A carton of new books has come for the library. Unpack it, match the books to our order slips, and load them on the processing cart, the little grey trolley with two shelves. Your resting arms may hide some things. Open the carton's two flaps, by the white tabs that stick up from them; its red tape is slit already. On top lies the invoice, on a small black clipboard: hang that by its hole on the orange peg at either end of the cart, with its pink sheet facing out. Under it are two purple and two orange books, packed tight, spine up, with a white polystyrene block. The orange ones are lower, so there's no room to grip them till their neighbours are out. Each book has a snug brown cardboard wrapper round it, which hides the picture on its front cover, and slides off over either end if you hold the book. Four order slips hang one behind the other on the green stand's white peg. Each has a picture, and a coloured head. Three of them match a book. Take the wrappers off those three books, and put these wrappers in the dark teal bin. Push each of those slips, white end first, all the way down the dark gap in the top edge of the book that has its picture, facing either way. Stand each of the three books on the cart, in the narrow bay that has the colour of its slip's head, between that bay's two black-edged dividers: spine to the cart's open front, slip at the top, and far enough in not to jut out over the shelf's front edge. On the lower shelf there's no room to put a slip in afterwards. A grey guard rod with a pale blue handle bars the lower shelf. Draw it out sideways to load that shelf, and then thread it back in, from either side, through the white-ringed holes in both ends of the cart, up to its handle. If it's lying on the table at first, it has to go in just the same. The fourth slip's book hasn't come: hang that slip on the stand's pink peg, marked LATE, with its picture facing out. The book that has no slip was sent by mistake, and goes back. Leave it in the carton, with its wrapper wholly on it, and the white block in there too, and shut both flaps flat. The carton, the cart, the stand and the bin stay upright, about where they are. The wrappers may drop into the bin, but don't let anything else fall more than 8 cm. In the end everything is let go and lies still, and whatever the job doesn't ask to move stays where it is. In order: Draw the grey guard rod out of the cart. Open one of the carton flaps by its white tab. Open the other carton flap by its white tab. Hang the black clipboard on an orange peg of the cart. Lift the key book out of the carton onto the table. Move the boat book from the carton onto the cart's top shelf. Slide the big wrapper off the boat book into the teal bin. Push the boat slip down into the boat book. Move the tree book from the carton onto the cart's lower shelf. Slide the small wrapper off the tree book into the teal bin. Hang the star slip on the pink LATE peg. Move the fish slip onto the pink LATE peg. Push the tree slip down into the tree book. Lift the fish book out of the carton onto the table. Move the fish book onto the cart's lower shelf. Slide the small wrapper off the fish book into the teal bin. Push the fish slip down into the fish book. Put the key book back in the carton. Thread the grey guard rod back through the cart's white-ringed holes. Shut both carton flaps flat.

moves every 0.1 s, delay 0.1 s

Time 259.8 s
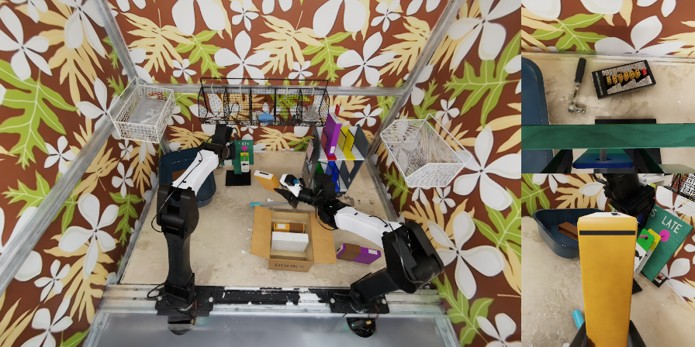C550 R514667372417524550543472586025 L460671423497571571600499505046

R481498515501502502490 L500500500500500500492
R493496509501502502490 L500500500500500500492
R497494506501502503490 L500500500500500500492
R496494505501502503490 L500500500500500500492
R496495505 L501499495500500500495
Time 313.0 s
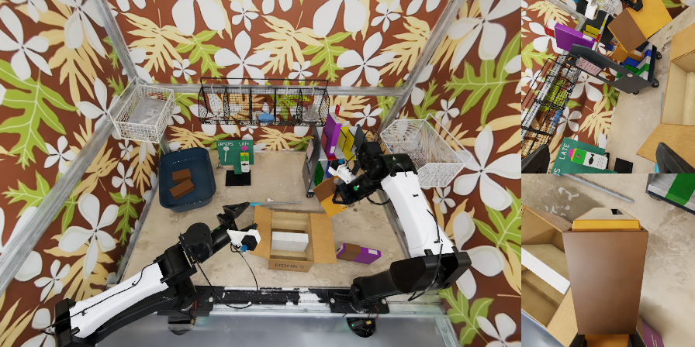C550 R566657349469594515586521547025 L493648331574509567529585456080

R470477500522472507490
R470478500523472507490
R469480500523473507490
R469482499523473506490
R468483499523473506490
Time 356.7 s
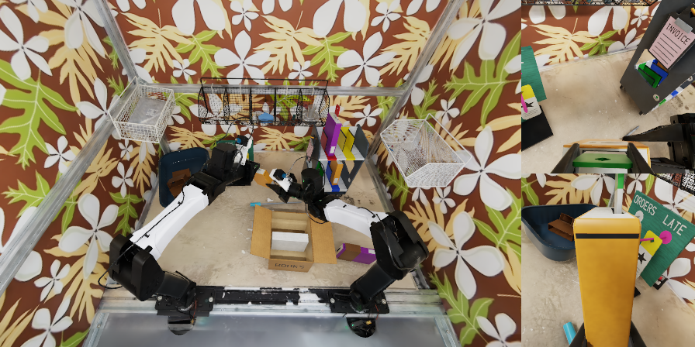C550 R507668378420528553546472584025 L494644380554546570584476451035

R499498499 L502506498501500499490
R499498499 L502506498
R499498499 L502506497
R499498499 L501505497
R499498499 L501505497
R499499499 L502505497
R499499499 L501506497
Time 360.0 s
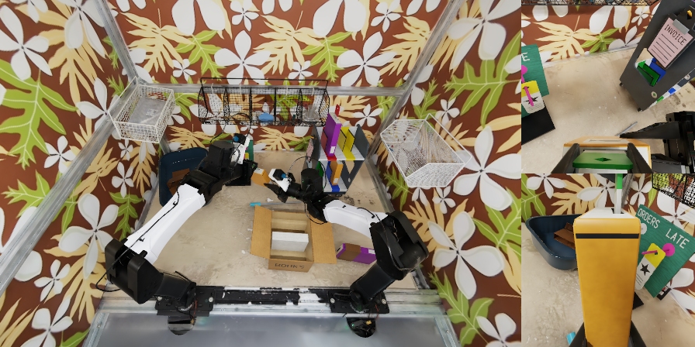C550 R505665377417523550544472585025 L492641378553549569584475452035

R508512506497504496490 L487458498505501499490
R508515505496504495490 L486455500507500499490
R508518505495504495490 L485452502509499498490
R508520504494504495490 L485455503510499498490
R508521504493504496490 L486457503511498498490
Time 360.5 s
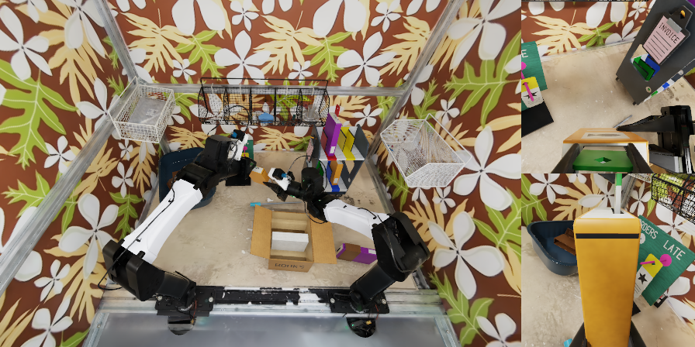C550 R504662376416520550542468585025 L491638376555553565583473452035

R508522504493504495490 L486458503512498498490
R508521504493504496490 L486457503512497498490
R507519504494504496490 L486457503513497498490
R504511503497503499490 L488457503513498498490
R496497500 L491464501511498498490
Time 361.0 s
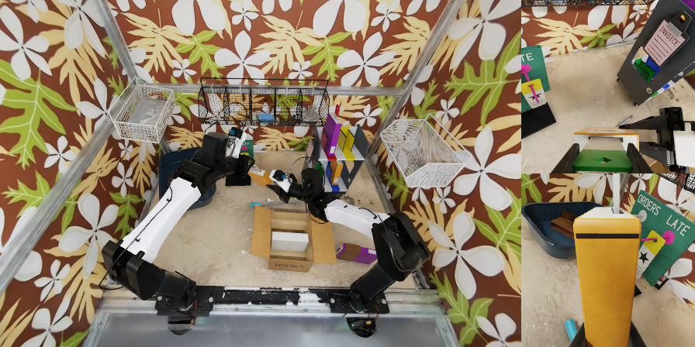C550 R508669378421531552545471585025 L489635377554552566584474452035

R490486497503497506490 L495475501508499498490
R488479496505496507490 L499491502503499499490
R490478497505496507490 L501503504
R490479497505496506490 L501507504
R491482497505496505490 L501506504
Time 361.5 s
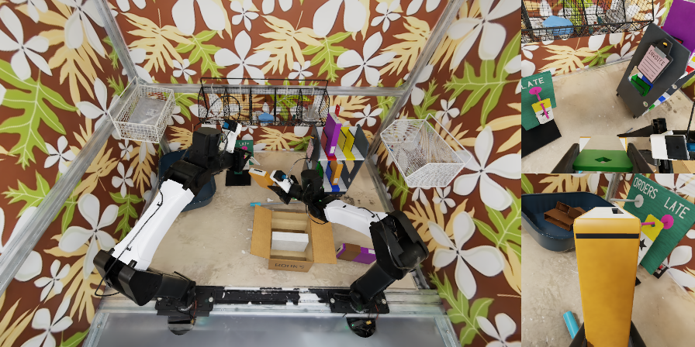C550 R509672378422532554547473584025 L487625376555544571583477449035

R494486498504497503490 L501506504
R497489500503498502490 L501506504
R499492501 L501505503
R500494502 L500502501
R501496502
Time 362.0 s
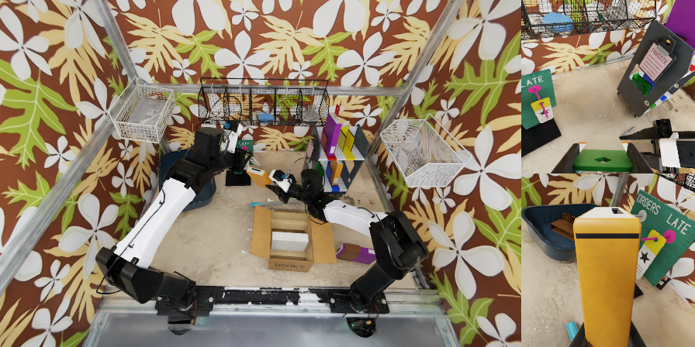C550 R506668377419528552545473585025 L487627377555545570583476450035

R501498501
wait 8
L499502497
L498503495
L497504494
L496504491
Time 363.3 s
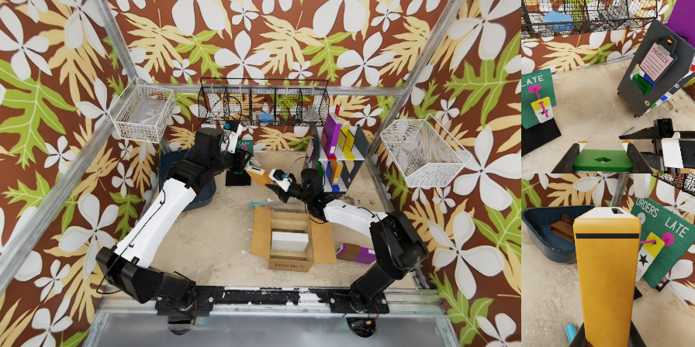C550 R506668378419527552545472585025 L487628377555546570583476450035

L495501490
L495499490
L496498492
L498498494
L499498496
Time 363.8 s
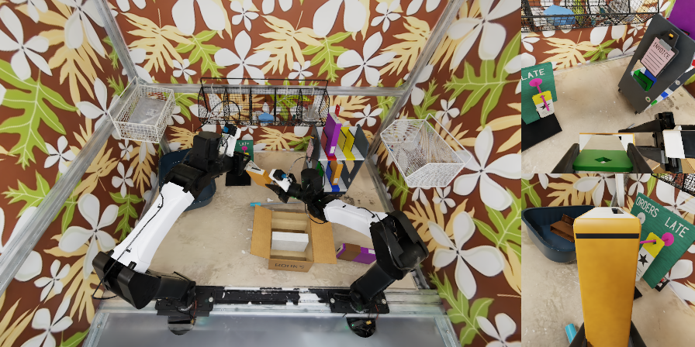C550 R506668378419527552545472585025 L486629375555546570584476451035

L499499496
L499499496
L499499496
L499499496
L499498497
hold
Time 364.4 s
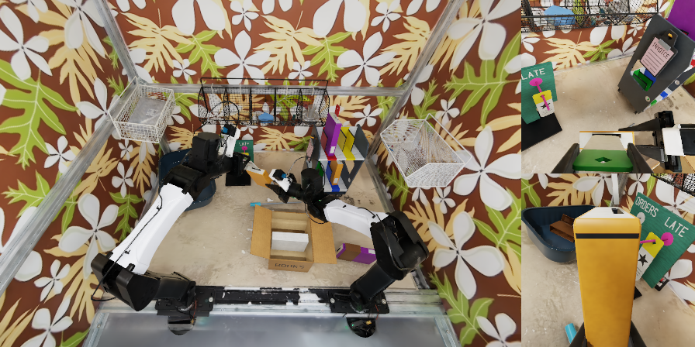C550 R506668378419527552545472585025 L486629375555545570584476450035

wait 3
L502503501
L503506502499501501490
L504508503
L505509504498501501490
L506511504497501501490
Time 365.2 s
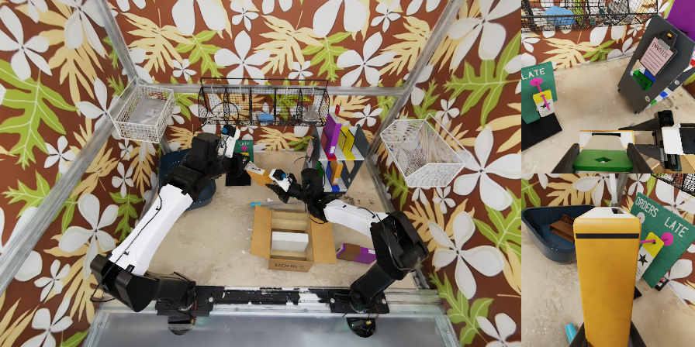C550 R506668378419527552545472585025 L486629374555545571584476450035

L507513505496501502490
L507513505497501502490
L506511505497501501490
L505509503
L505508503
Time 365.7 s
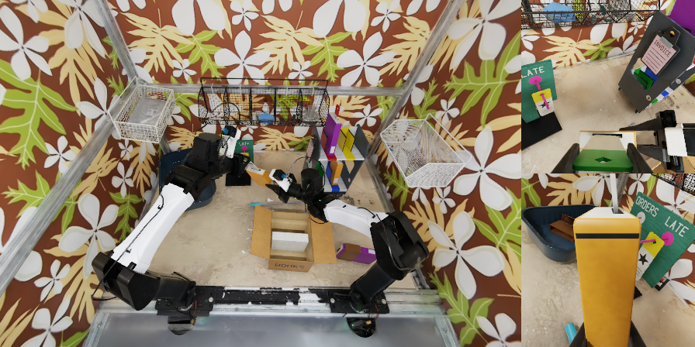C550 R506668378419527552545472585025 L486630375555546570584476451035

L505508503
L505508503
L504507503
L502505502
L502503500
R499498500 L501502500
R499498500 L501502500
R499498500
R499498500
R499498500 L503506501498501501490
R499498500 L506511503497501501490
R499498500 L508516505496501502490
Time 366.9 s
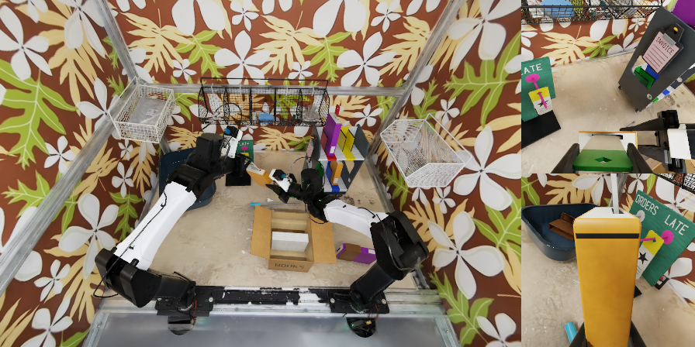C550 R507668378419528552545472585025 L487632376555547569584475451035

R499497500 L509518505495501502490
R496495498 L509521504494502502490
R495494497502498502490 L510523503493502502490
R494493496503497502490 L510524503492502503490
R493492496503496503490 L511525503492502503490
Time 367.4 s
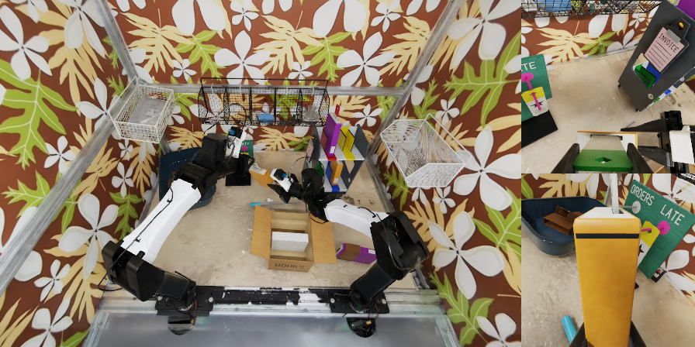C550 R509670379422531554548473584025 L490636379555549568583475451035

R492491495503496503490 L510525502492502503490
R491490494503495503490 L510527501492502503490
R490490494504495503490 L510529500492502503490
R490489494504495503490 L511530501492502503490
R491489494504495503490 L512533501491502503490
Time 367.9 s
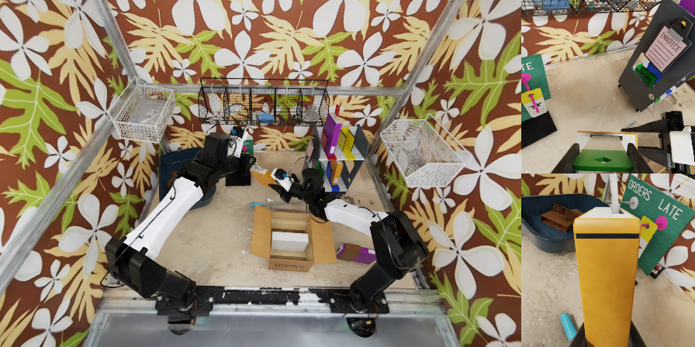C550 R509671380423532555549474583025 L491636380555550567583475451035

R491488494504495503490 L512535500491503503490
R491487493505495503490 L512535500491503503490
R490487493505495503490 L512535499491503502490
R490487493505495503490 L512535498491503502490
R490486493505495503490 L511534498491502503490
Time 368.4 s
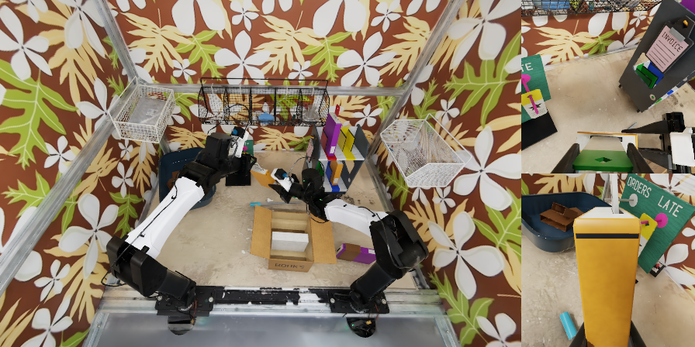C550 R510672380423532555549475583025 L491637380555550568583475451035

R489485493505494503490 L511533497491502503490
R489485493505494504490 L510533497490502503490
R489485493505494504490 L510533497490503502490
R489485493505494504490 L510533497490503502490
R489485493506494503490 L510533497490503502490
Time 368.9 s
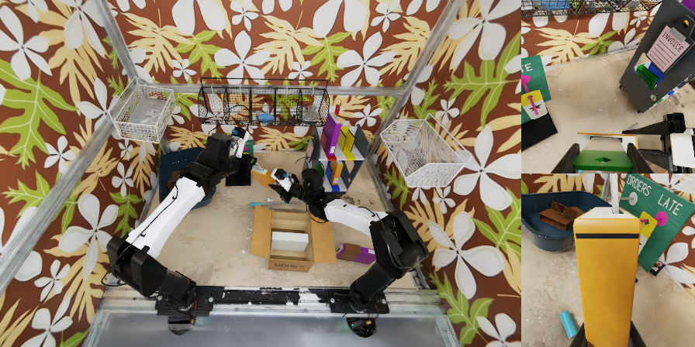C550 R510672380423533555549475583025 L491637381554549568584476451035

R489485493506494503490 L510533497490503502490
R489485493505494503490 L510533497490503502490
R490485493505494503490 L510533497490503502490
R490485493505494503490 L510532497490503502490
R490485493505494503490 L510532497490503502490
R490486493505495503490 L500500500500500500490
R490486493505495503490
R491486494505495503490
R492489494504495502490 L502505501
R494493493502495501490 L503508502
R494494493502495501490 L503508503
R495495494501496501490 L503509503
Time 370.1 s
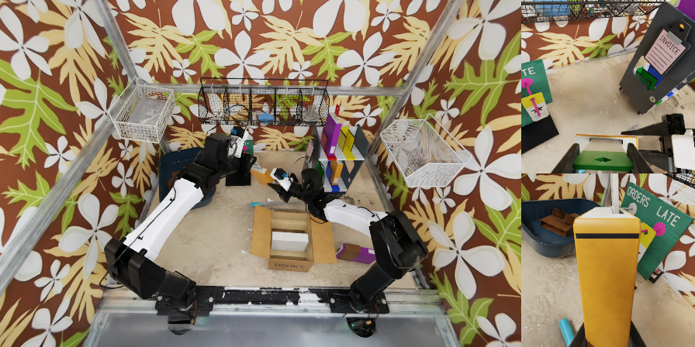C550 R509670380422529556549473583025 L491636380554548569584477450035

R501503498 L502506503
R507512500496501496490 L502502503
R507512500496501496490 L502502503
R507512500496501496490 L502502503500500500520
R506511500496501496490 L501501503501500500520
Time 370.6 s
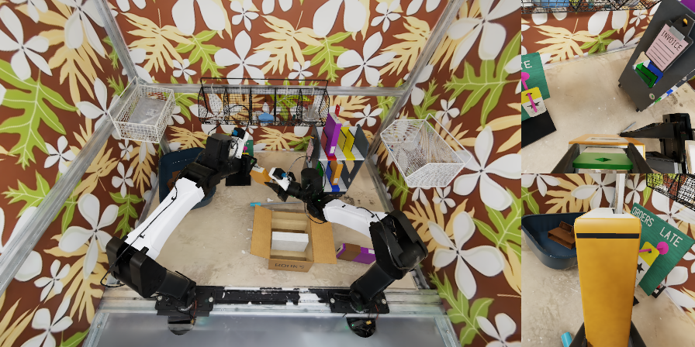C550 R505665378418523552545471584025 L491638380555550567583475451037

R506510501497502497490 L501499502501500500514
R515518515494511496490 L498494497
R518525522492515495490 L497491496
R518525522492515495490 L496491496
R516524520492514495490 L496492496
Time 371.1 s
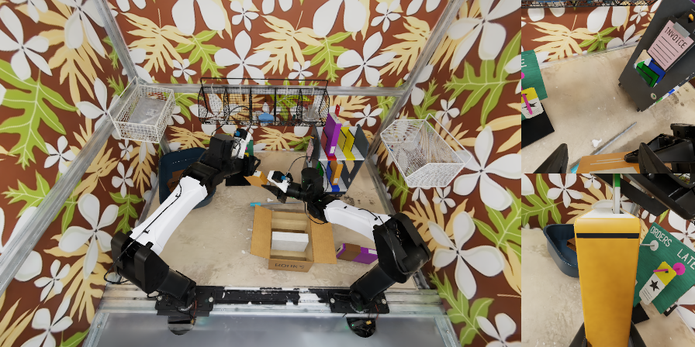C550 R502662373413521544536468587025 L493640382555551566583475451053

R512521516493511496490 L496492496
R508518512495509497490 L497493496
R505514508497506498490 L498497497
R503508505499504498490
R502504502 L499503500
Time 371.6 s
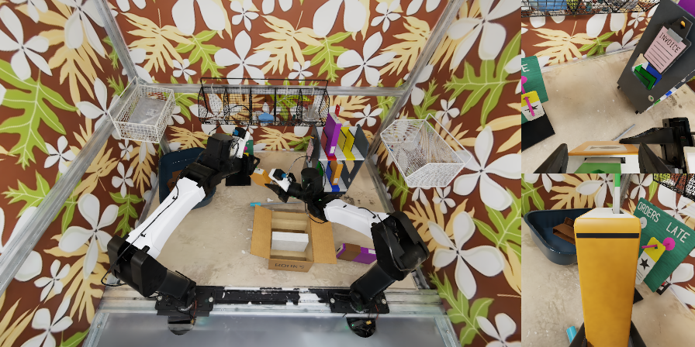C550 R506667377418527551544472585025 L492637380555549568583475450053

R501502500 L500502500
hold
R499501498
hold
hold
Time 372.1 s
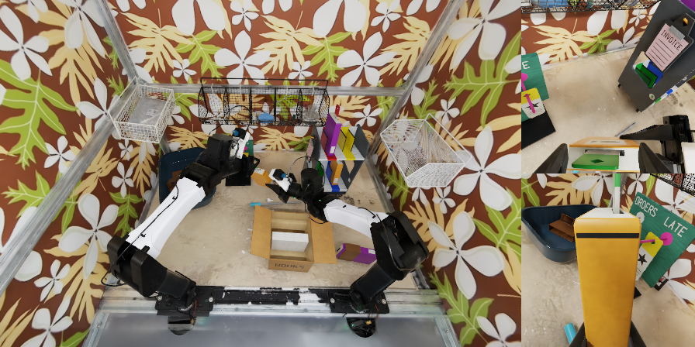C550 R506668378419528552545472585025 L492638380555550567583475451053

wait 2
L495496494
L490493488499501500500
L487488481
L485483477501502500500
L491500484502509505500
L498520492501516510500
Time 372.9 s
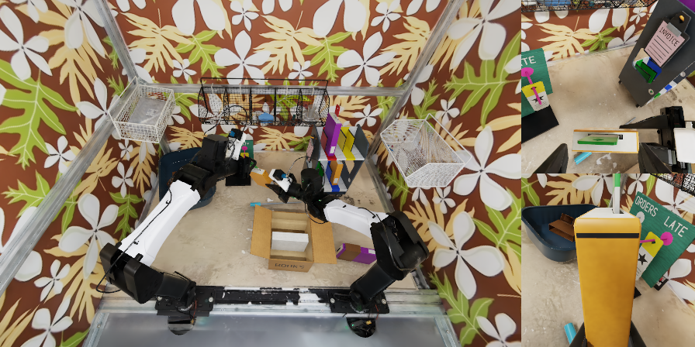C550 R506668378419528552545472585025 L489635376554550567584476450053

R514501495500507503490 L504540499499520513496
R528504490501514505490 L507554501497522515500
R529501490501515506490 L507551500496519512500
R532486492503518508490 L507548500496518510500
R534475494505520510490 L506543499498519509500
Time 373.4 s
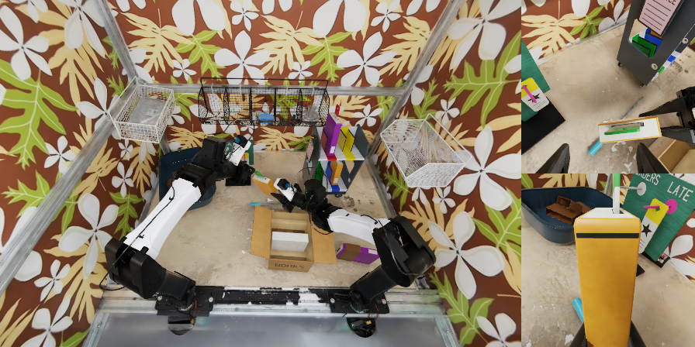C550 R513677373425532557552475582025 L489645376558558557575489435050

R537477492504521510490 L506541500498518508500
R541481492502522510490 L506548500498520508494
R543484493501523510490 L507552500497522507494
R538486495500520509490 L506546499498520506500
R540484496500521509490 L507546499498521504500
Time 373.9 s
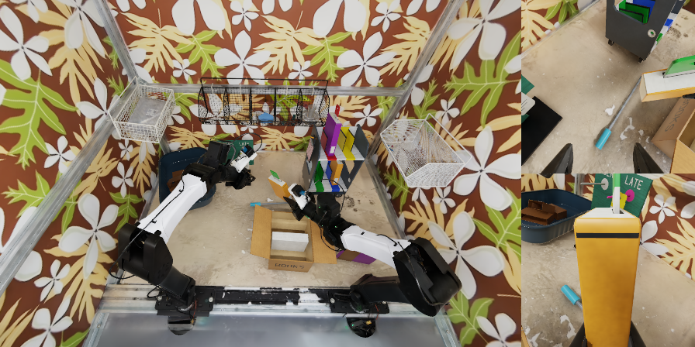C550 R526675366437527573570479569025 L490659378562565545561496421045

R542485497499523509490 L507547498499522503500
R538489497498520507490 L506542498499520502500
R539493497496520507490 L506546499499520501494
R541496498495521506490 L507547499500522500494
R539499498495520505490 L507543498500520499500
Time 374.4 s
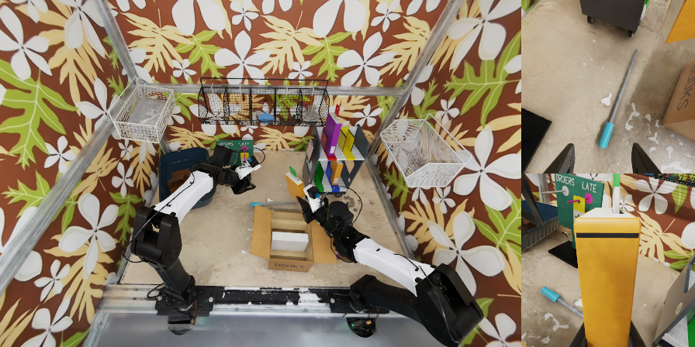C550 R538671364450522584583485554025 L491672379565569532544500410043

R538500498495520506490 L506547498499520498500
R538501499495520506490 L506547497499521497500
R537502499495519505490 L506544497499520496500
R536502500496520505490 L506545498499519495500
R534504501496519505490 L507538499500517493500
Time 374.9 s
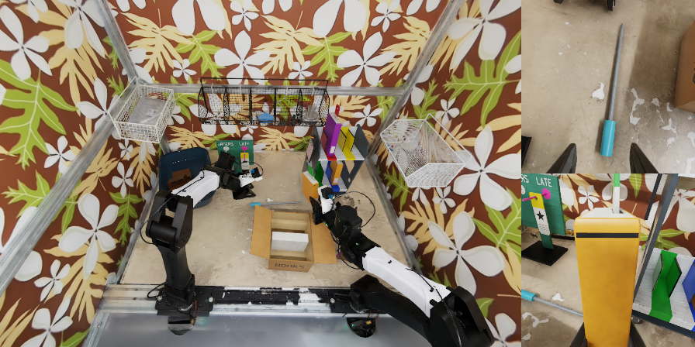C550 R551670362468524592594492534025 L492692380569571515521500402040

R531506501496517505490 L507531500501516492500
R528505502497516504490 L506525500501514492500
R520501501498512503490 L505514499501510493500
R518501501499511503490 L504506498500506494500
R519502501499511503490 L503501497499504494500
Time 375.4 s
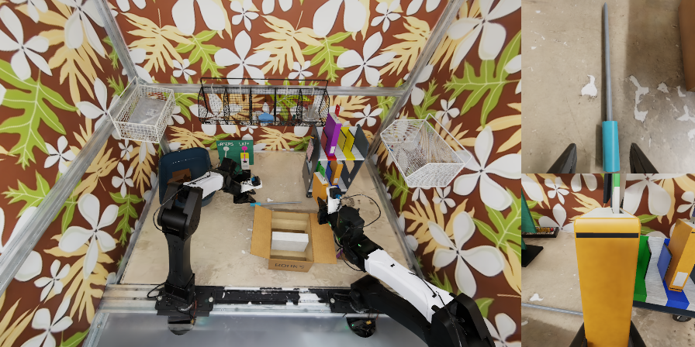C550 R559673363482528594598496520025 L493703381572569506506502400040

R520502502499511503490 L503501496497503495500
R519502502499511502490 L502502496496502495500
R517502502499510502490 L502502496496502495500
R515503501499509502490 L501504495495501496500
R515504501499509502490 L501504495496501498500
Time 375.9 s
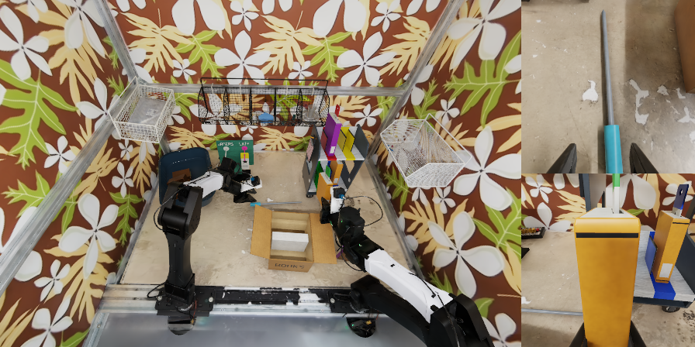C550 R564674363489529595599499512025 L494702382574567505504503400040

R515505501499509502490 L501502496
R513503501499508501490 L500501497
R510501501500507501490 L500501498
R508498501500505501490
R507499501500505501490
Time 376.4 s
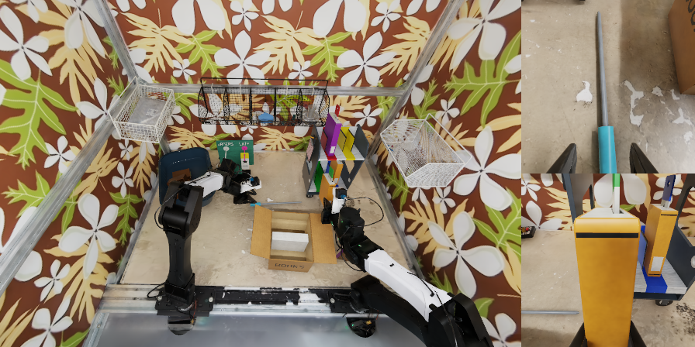C550 R566676363493530595600499507025 L494703380576565502503500400040

R506498501500504501490
R506498501500504501490
R505498501500503500490
R504498501
R503497501
